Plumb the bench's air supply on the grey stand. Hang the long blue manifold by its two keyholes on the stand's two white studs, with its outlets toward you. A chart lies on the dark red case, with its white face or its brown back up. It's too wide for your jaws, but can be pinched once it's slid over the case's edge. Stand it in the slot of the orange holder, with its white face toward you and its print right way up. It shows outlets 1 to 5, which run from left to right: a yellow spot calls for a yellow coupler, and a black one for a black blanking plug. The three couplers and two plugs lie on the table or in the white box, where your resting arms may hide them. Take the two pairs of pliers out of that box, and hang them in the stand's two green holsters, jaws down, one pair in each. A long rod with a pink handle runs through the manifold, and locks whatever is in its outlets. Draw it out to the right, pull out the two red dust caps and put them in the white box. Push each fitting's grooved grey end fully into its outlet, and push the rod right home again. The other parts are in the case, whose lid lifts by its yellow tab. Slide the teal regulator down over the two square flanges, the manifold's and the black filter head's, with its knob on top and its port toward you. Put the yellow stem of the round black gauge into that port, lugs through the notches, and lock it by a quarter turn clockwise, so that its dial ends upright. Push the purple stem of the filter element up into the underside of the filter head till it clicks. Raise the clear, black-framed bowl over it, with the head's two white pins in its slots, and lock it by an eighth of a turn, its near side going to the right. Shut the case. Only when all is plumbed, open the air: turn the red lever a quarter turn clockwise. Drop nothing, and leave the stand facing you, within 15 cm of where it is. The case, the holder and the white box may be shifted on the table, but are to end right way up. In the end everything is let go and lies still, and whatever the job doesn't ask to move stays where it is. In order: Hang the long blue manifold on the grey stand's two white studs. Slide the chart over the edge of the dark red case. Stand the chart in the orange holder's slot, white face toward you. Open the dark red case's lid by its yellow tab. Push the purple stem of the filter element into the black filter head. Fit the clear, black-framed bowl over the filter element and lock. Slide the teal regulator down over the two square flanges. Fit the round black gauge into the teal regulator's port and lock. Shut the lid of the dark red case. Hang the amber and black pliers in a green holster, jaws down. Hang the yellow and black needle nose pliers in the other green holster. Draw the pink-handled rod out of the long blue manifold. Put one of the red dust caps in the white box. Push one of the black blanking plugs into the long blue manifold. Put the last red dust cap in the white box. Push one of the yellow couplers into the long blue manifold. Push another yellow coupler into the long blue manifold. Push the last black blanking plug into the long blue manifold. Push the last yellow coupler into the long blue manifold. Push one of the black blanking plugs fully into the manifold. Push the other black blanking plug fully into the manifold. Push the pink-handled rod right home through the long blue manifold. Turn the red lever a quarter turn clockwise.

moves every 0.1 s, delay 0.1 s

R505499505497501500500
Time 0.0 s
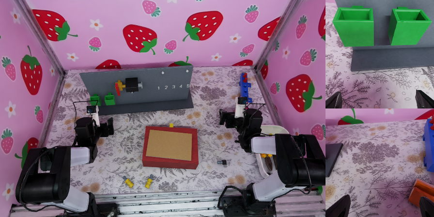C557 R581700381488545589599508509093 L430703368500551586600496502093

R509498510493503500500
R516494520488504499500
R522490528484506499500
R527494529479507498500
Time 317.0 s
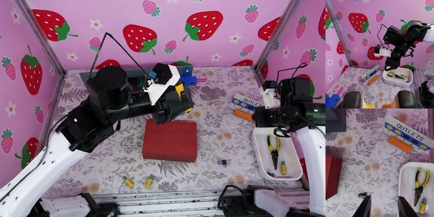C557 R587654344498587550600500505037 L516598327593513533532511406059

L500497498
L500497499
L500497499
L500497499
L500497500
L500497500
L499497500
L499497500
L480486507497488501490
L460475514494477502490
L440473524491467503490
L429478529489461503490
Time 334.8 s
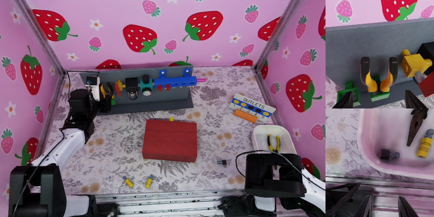C557 R614701292495588547599499512038 L437669382510542590599500489066

R494510509504499501500
R493511509504499502500
R493509509503499502500
R494506507503500502500
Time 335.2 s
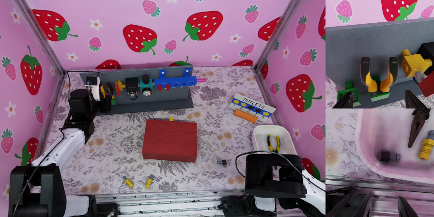C557 R614703293495587548599498513038 L437669382510542590599500489066

R494504506503500503500
R493504506503500503500
R493504506503500503500
R493504506503501503500
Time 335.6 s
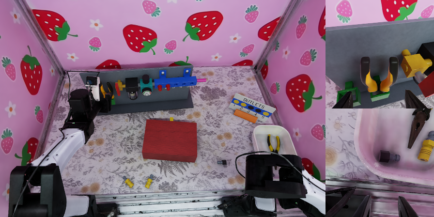C557 R614704293496587549599498513038 L437669382510542590599500489066

R494503505502501503500
R496501503
R498500501
hold
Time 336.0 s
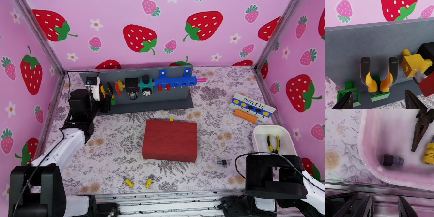C557 R613704294494586550599499513038 L437669382510542590599500489066

hold
R503495495496502501500
R507490490493505501500
R516479485482511501500
R524469481473516501500
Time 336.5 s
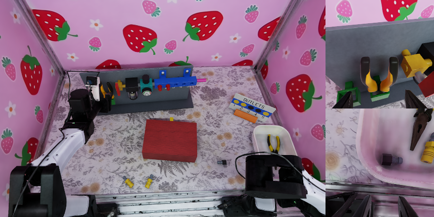C557 R614702293495588547600501509038 L437669382510542590599500489066

R523472495472517502500
R518482507474520504500
R513492518477520504500
R517494522479522502500
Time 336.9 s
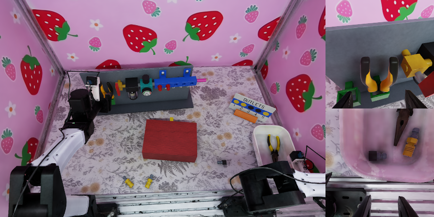C557 R619695297496596528600503504038 L437669382510542590599500489066

R524495535482521497500
R529496548485520495500
R529499558488518493500
R530500563491517492500
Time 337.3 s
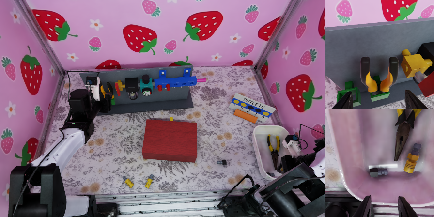C557 R620696313492599508599509493038 L437669382510542590599500489066

R527509552495515491500
R525517541498512491500
R521518523499510491500
R519515514501506492500
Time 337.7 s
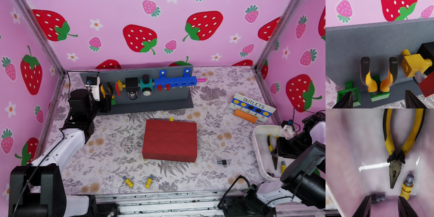C557 R623701327494600503598507482038 L437669382510542590599500489066

R516508509501503492500
R513504505501502493500
R512502503500501494500
R511501503500500495500
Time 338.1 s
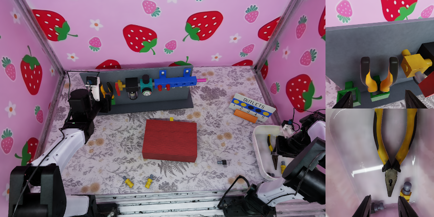C557 R624703328496600504598505479038 L437669382510542590599500489066

R510501502500500495500
R509501502499500495500
R508501502500500496500
R506501501
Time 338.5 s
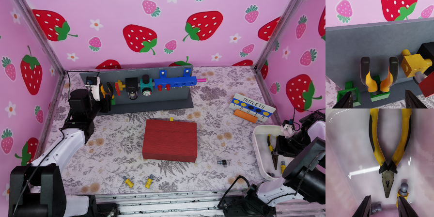C557 R626703328499600504598502479038 L437669382510542590599500489066

R504500501
hold
hold
hold
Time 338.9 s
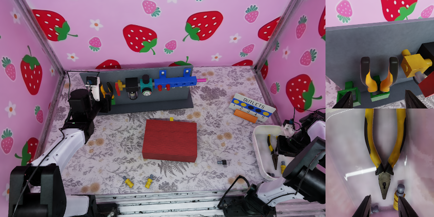C557 R627703329500600504598500479038 L437669382510542590599500489066

hold
R501509500501499501500
R501517500
R500517500
R500517501502498501500
R502513503503498500500
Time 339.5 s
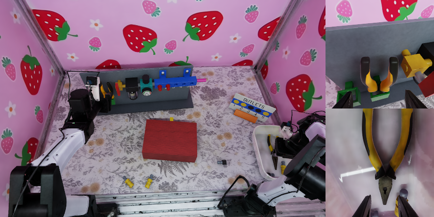C557 R627708328500600503598501480038 L437669382510542590599500489066

R502514503503498501500
R501511503503498501500
R500510503503498501500
R499509503503499501500
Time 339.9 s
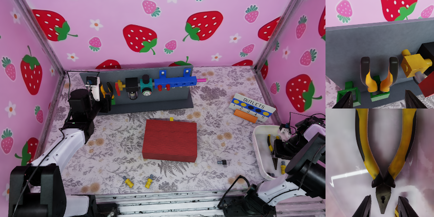C557 R627712328500600504598501481038 L437669382510542590599500489066

R498509503
R498510503
R498509503
R498506502
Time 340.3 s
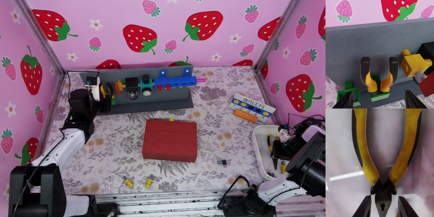C557 R627715329500600504598501481038 L437669382510542590599500489066

R498503502
R498501502
R497501501
R497501501
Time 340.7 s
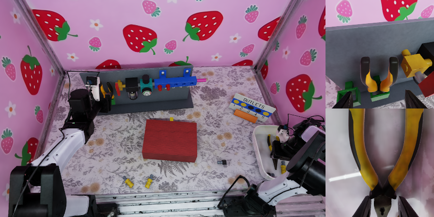C557 R628715329501600505598500481038 L437669382510542590599500489066

R497501501
R497501500
R498501500
hold
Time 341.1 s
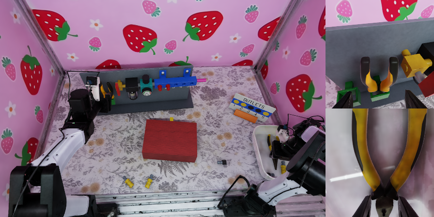C557 R627716329499600506598502481038 L437669382510542590599500489066

hold
hold
R501500500500500500462
R500500500500500500462
